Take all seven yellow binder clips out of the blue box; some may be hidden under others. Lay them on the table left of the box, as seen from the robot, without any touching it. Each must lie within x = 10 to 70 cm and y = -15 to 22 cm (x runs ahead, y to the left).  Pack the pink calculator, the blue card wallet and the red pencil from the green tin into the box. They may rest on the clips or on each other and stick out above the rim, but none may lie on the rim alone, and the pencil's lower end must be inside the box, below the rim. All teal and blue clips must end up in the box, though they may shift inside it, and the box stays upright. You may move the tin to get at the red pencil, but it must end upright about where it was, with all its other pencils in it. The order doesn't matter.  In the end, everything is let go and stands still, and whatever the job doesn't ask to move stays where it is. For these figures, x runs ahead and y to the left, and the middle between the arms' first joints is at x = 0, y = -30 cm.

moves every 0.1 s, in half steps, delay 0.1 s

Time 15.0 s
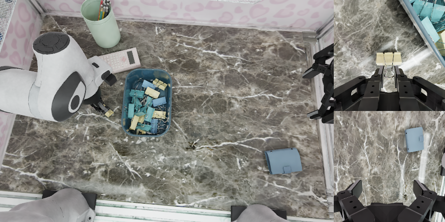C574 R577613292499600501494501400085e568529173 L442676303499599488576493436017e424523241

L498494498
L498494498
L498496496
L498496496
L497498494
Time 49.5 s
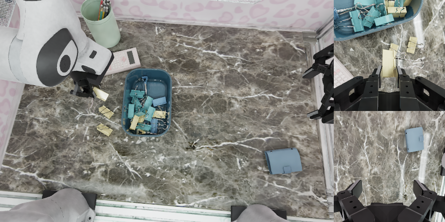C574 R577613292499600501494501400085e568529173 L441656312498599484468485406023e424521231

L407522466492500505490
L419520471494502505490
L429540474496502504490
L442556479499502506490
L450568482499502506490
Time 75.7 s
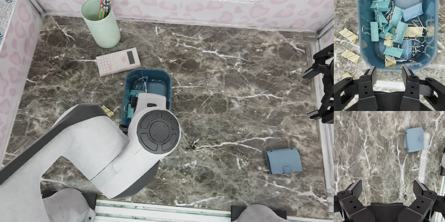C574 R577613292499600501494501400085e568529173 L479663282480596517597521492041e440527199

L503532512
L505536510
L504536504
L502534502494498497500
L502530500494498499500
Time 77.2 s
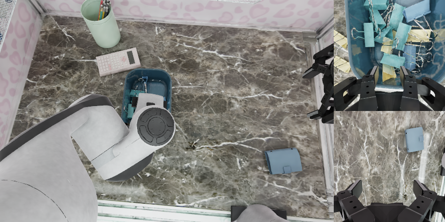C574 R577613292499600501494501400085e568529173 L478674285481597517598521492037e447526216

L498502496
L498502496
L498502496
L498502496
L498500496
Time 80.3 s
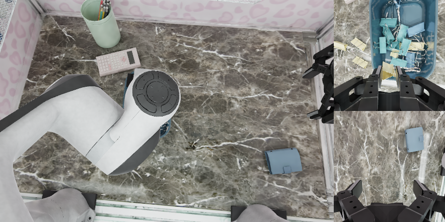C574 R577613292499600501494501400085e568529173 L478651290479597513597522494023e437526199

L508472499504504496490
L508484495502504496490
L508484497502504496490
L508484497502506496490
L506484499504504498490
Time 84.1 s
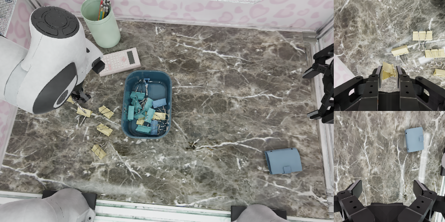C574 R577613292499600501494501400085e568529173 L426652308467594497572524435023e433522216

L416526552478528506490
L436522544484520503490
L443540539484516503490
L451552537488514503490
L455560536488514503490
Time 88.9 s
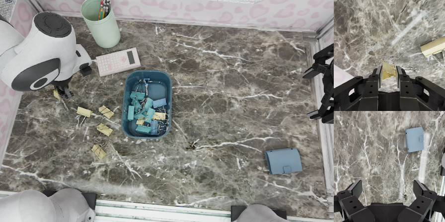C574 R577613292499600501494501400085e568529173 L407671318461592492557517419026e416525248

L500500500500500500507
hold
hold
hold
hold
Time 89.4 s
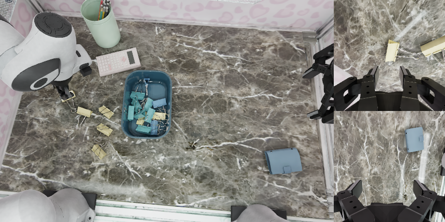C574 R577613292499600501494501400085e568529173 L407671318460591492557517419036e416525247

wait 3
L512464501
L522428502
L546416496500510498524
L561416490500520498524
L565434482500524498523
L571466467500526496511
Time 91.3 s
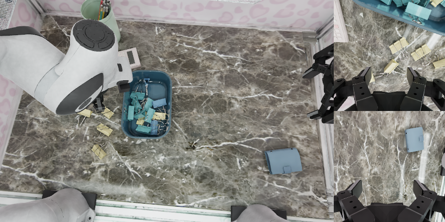C574 R577613292499600501494501400085e568529173 L443660308470595500525508404060e431522225

L564506480501524490500
L566506478501524490500
L570508478501526490500
L582508476499530488500
L564508480499522490500
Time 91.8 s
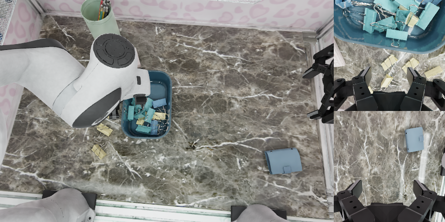C574 R577613292499600501494501400085e568529173 L457661303475597504510507401060e432522223

L570510480499524490500
L571510482499524488500
L575512481497524488500
L569514482497522488500
L555514487495516490500
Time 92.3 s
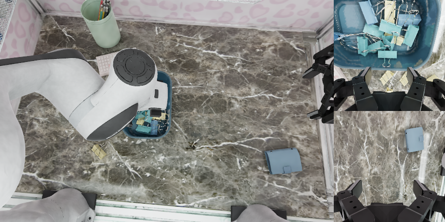C574 R577613292499600501494501400085e568529173 L469661299479598508494507400060e433522221

L549516489495512488500
L546516494495510488500
L546516494493510489500
L542518494493510491500
L542518494493508491500
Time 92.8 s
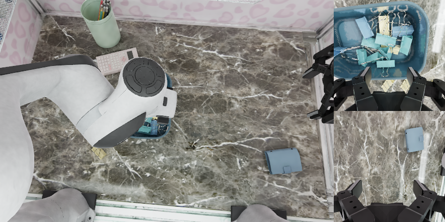C574 R577613292499600501494501400085e568529173 L475661296482598510487508401060e433522221

L542518496493508491500
L542516496493508491500
L542516498493508491500
L536514501493506491500
L532514503493504491500
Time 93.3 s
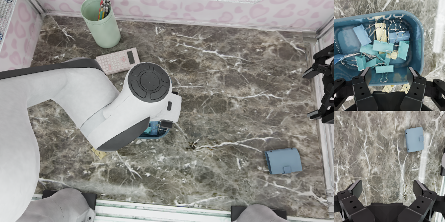C574 R577613292499600501494501400085e568529173 L478662295484598511483508402060e433522221

L528512503493502493500
L526512504493500493500
L524512504493500493500
L524512504493500493500
L522514502493500493500
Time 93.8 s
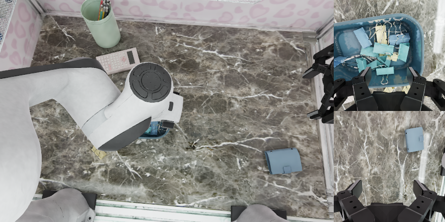C574 R577613292499600501494501400085e568529173 L479662295485598511482508402060e433522223

L514512501493500495500
L506508501
L498504504
L494498505
L494496505
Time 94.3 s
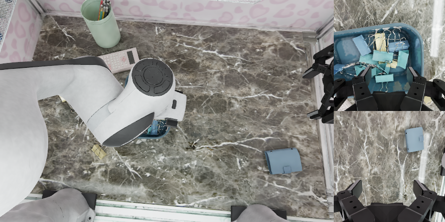C574 R577613292499600501494501400085e568529173 L482664295488599507482505402060e433522227

L494496503
L496496500
L496496500
L496496500
L496496500
L496496500
L496496500
L500504500502502502468
L504512500502504502468
L508518499502506502470
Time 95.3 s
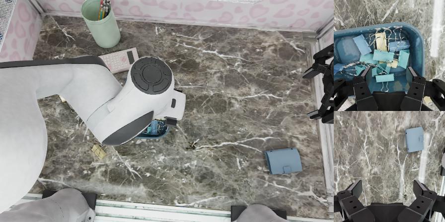C574 R577613292499600501494501400085e568529173 L482664295488599507482505402051e433522228

L512526497502506502484
L512538495
L511550493
L509554493
L509554493496496496500
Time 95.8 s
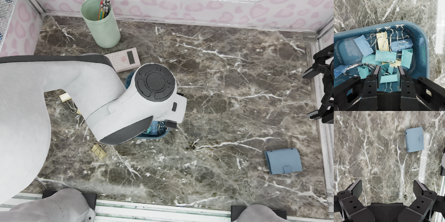C574 R577613292499600501494501400085e568529173 L482666296486598511477507403028e433522231

L509548493494496497500
L512536495496496496500
L510532499
L510528501
L510530501
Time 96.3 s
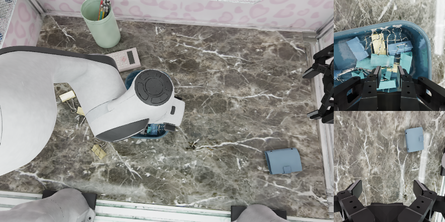C574 R577613292499600501494501400085e568529173 L482672295487599509477506403028e432524239

L510532501
L512530501
L514524499
L516520499
L516516497
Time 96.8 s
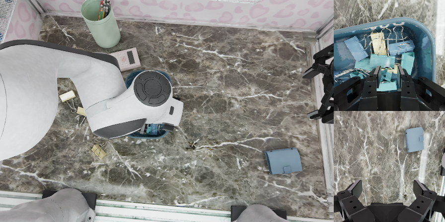C574 R577613292499600501494501400085e568529173 L481674296487599509477506403028e431525243

L514514499
L514514497
L512512497
L510510497
L506506499
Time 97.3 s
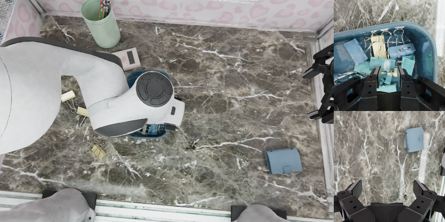C574 R577613292499600501494501400085e568529173 L482675296487599509478506403028e431525246

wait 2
L498496500
L498496500
L496496500
L496496500
L496496500
L496496500
L496496500
L496496500
L496496500502500502472
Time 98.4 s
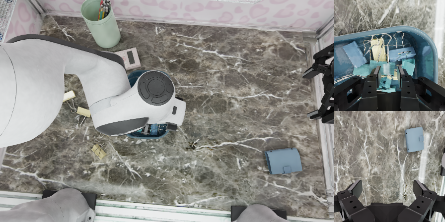C574 R577613292499600501494501400085e568529173 L483676296488599508479505402028e431526248

L496496500502500502472
L496496500502500502473
L496498500500500502484
L496498500500500502484
L496498500500500502484
L496498500
L496498500
L496498500
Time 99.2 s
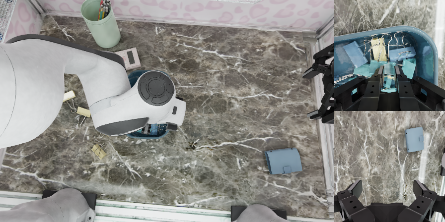C574 R577613292499600501494501400085e568529173 L483676296488599508479505402017e431526248

hold
L500482498
L504466496
L505450493
L504440496
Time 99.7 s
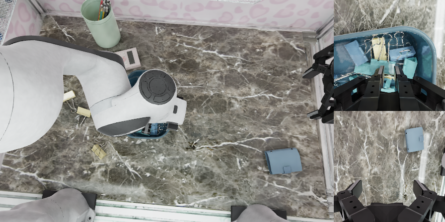C574 R577613292499600501494501400085e568529173 L484674295487599507480505402017e432525245

L498430500
L492424505
L485410511
L484398518
L486400517
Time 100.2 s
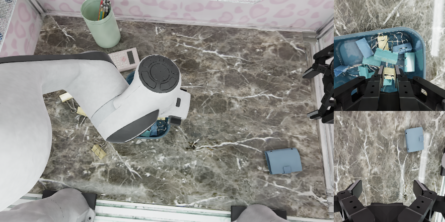C574 R577613292499600501494501400085e568529173 L484661296487599507481505402017e433522227

L492406519
L499436512500504496490
L505468506495504494490
L508492499493504495490
L510504497491504495490
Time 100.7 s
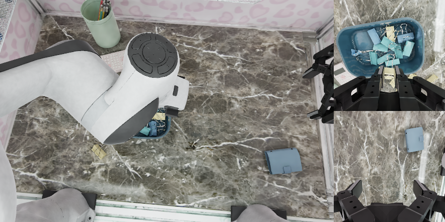C574 R577613292499600501494501400085e568529173 L481647299485598511480508402017e432522211

L510508497491504495490
L510506497491504495490
L510506499493504495490
L508506501494504497490
L508506501
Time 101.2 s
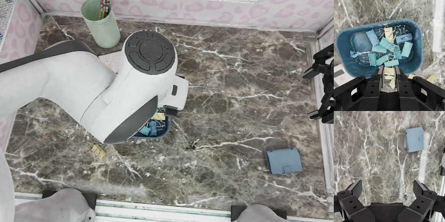C574 R577613292499600501494501400085e568529173 L481647299486599510479507402017e432522211

L508506501
L508506501
L506504501
hold
hold
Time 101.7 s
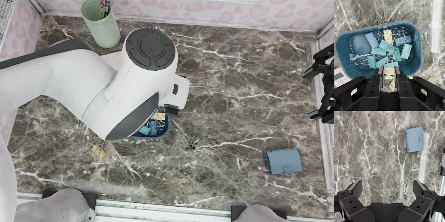C574 R577613292499600501494501400085e568529173 L483648299487599508478505403017e432522213

hold
L496498500
L496498500
L496498500
L496498500
L496498500
L496498500
L496498500
L467502495494500499490
L439508488486502497490
L430510486484502495490
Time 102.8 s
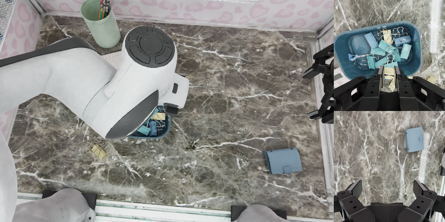C574 R577613292499600501494501400085e568529173 L481648299488599505478502402017e432522214

L418512479480502496490
L413512472480502496490
L409512468478502496490
L405512469477504494490
L403512467477504494490
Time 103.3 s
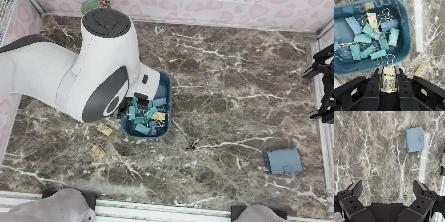C574 R577613292499600501494501400085e568529173 L466651297490599489476487404017e429521215

L403512469477502494490
L403512469477502494490
L403512471475502494490
L405514470475502494490
L405520472473504494490
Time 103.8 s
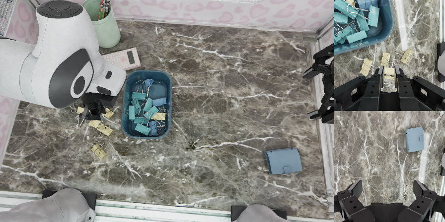C574 R577613292499600501494501400085e568529173 L448653292494596472474471408017e427521218

L403528475472504497490
L403534477472506497490
L418552481474506498490
L437562488478504498490
L453566492482504500490
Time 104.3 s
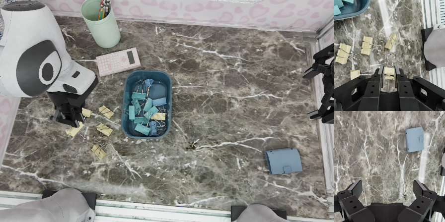C574 R577613292499600501494501400085e568529173 L431656287497590457471458414017e424521224

L466562499488504499490
L476548506492504501490
L485544511
L489538513
L491536513
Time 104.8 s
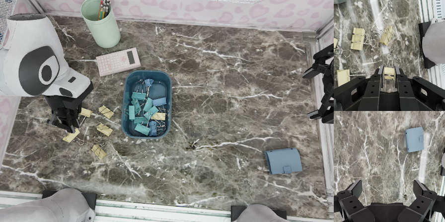C574 R577613292499600501494501400085e568529173 L426664285498587450470452418017e422522235

L493534511
L493534511
L491534511
L491534509
L491530509
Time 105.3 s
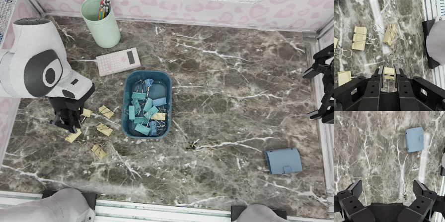C574 R577613292499600501494501400085e568529173 L425668285497586450469452418017e421523240

L493526509
L493520509
L493516511
L493514511
L493512511
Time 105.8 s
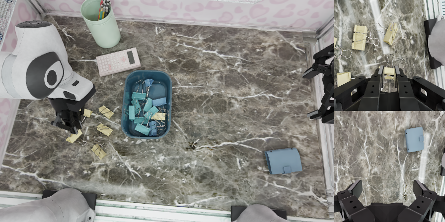C574 R577613292499600501494501400085e568529173 L425670285497586450469451418017e420523242

L495512509
L498510504
L500506502
hold
hold
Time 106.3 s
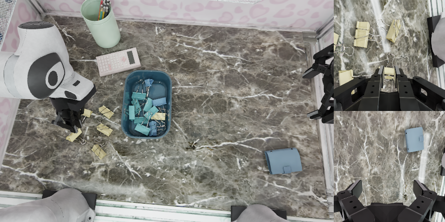C574 R577613292499600501494501400085e568529173 L424672286496587450469452418017e420524244

hold
hold
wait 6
L500496498502500500514
L500496498502500500514
L500496498502500500514
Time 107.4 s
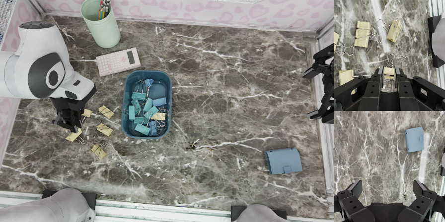C574 R577613292499600501494501400085e568529173 L424672286496587450470451418020e420524244

L500496498502500500506
hold
hold
hold
hold
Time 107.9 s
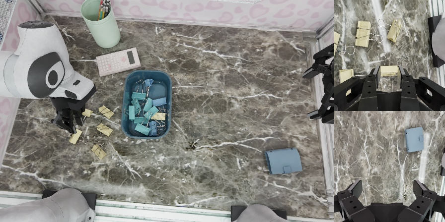C574 R577613292499600501494501400085e568529173 L424672287496587451470452418030e420524244

L501500494
L501502494
L502502496
L507466507
L510432519
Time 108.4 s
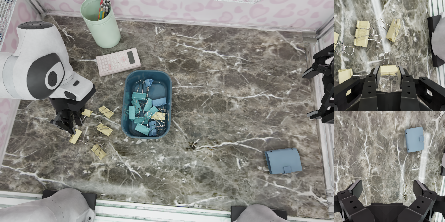C574 R577613292499600501494501400085e568529173 L424672286496587451470452418030e420523242

L536420521506496499530
L564418524512490499530
L578434519514490501529
L589458508516486501517
L596482497516484501505
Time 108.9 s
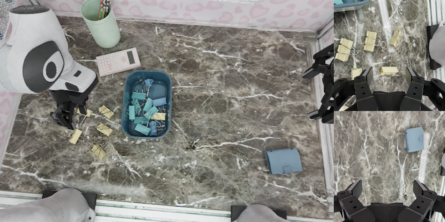C574 R577613292499600501494501400085e568529173 L431661290497590457473458413058e423521232

L600500491518482500500
L572506491512486501500
L572508493514486501500
L578506497516484501500
L592506500520482500500
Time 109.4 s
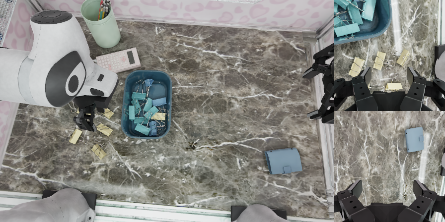C574 R577613292499600501494501400085e568529173 L446660290498594467481467407060e426521224

L572504497514486499500
L576502495514486499500
L580502497516484499500
L594504497518482500500
L574504495514486501500
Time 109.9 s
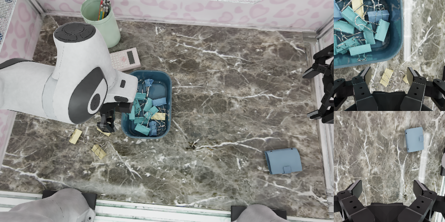C574 R577613292499600501494501400085e568529173 L460661290500598478490478403060e428521222

L578504493514488499500
L574504495514486499500
L576506497514486499500
L572506495510486499500
L558508495506490497500
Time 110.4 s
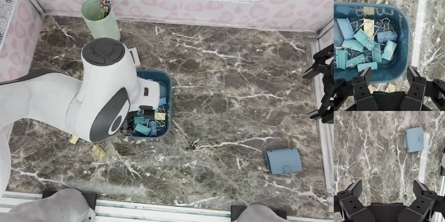C574 R577613292499600501494501400085e568529173 L473662290499599490497490401060e430521220

L550508497504492498500
L544510500502494498500
L542510500502494498500
L542512498
L540512498500496498500
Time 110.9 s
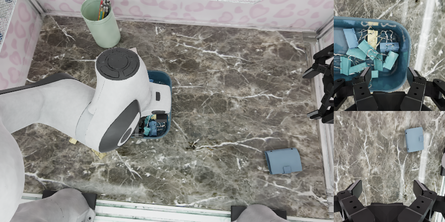C574 R577613292499600501494501400085e568529173 L479661289500600495502495400060e432522219

L540514500500496498500
L542514500
L540516498498496498500
L534514499
L530514501
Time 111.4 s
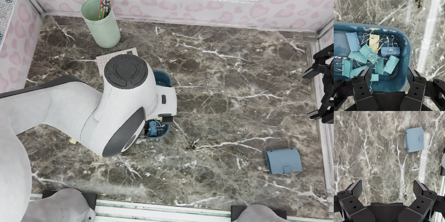C574 R577613292499600501494501400085e568529173 L482662289499600499504499400060e432522219

L526512502494500499500
L526512502494500499500
L526512502494500497500
L526512502494500497500
L520512500494500497500
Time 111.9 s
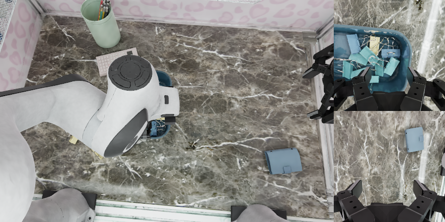C574 R577613292499600501494501400085e568529173 L484662289499600499505499400060e432522220

L512510499
L504506498
hold
L492496503
L490494505
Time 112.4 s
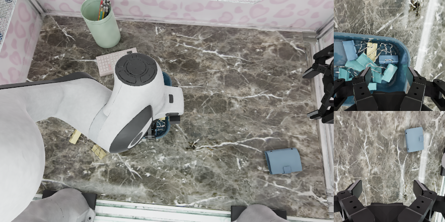C574 R577613292499600501494501400085e568529173 L487664289501600496505496400060e433522225

L492494503
L492494503
L494494501
L494494501
L494494501
L494494501
L494496501
L496496498
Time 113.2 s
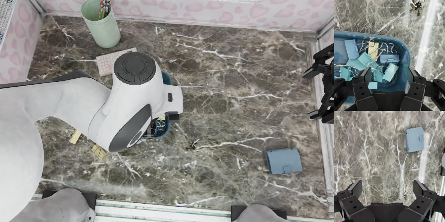C574 R577613292499600501494501400085e568529173 L486663289501600496505496400060e433522225

L496500496
L495502494
L495502494
L495502494
L498502496
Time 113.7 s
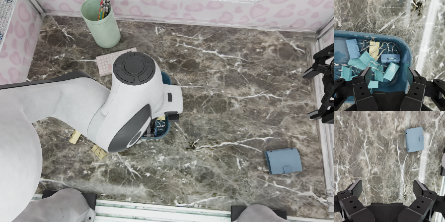C574 R577613292499600501494501400085e568529173 L486663290501600497505497400060e433522224

hold
hold
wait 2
L506506497502500500470
L510512495504500502470
L514518495506500501471
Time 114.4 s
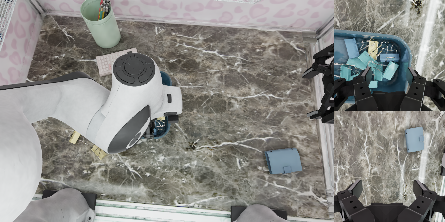C574 R577613292499600501494501400085e568529173 L486663289500600497504497400051e433522224

L520524494508496499486
L522534496506494497500
L520542496502494496500
L518550498499494494500
L520552500495492494500
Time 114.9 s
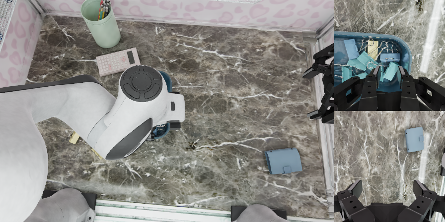C574 R577613292499600501494501400085e568529173 L486665288497600503502503400030e433522225

L520550498495492492500
L524540498493492491500
L526536498493492491500
L524534500495492492500
L522534502495492492500
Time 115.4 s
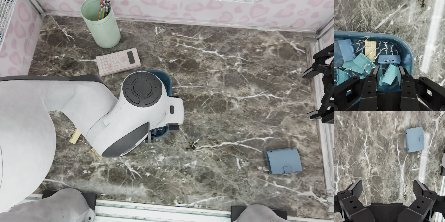C574 R577613292499600501494501400085e568529173 L485671288497600503501503400030e433523233

L524536502495492492500
L522532502493492491500
L522526502493490491500
L524522502493492491500
L524518504495492492500
